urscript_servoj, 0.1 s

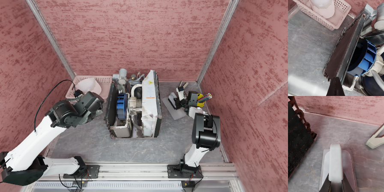R joints -10 100 55 8 -30 -15, 462 -305 107, 77 35 -54, 38 -92 -6, 15. L joints -47 72 94 -84 -33 -72, 235 186 321, 65 9 -75, 44 -85 28, 0. Camera -121 -68 885, 62 0 -79, 0 -100 0
servoj([-0.1798, 1.7424, 0.9540, 0.1466, -0.5201, -0.2690]) # right
rq_move(213) # right
servoj([-0.8155, 1.2564, 1.6415, -1.4638, -0.5682, -1.2509]) # left
rq_move(255) # left

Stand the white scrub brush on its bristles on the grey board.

servoj([-0.1805, 1.7746, 0.9386, 0.1712, -0.5335, -0.2506]) # right
rq_move(255) # right
